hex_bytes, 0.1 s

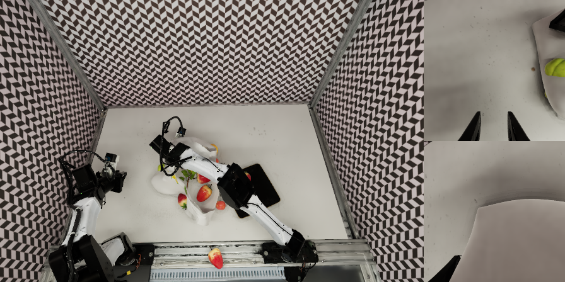R -185 914 534, -11 77 63, 93 30 -20, 69. L -388 864 396, 18 67 72, 97 0 -24, 29. Camera 978, -2 84 54, 100 2 0

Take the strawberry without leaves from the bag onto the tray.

7EE80382B7FE7F37FD3DE800800800800800800B10
